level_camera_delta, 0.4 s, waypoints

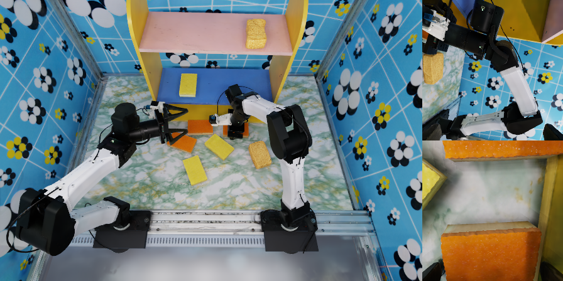R 92 878 549, -13 98 14, 5 -14 99, 91. L -92 631 422, 92 15 35, 9 -98 18, 93. Camera 899, 0 87 49, 100 0 0

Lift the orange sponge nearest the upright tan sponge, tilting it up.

R508504475486500498501 L500500500500500500501
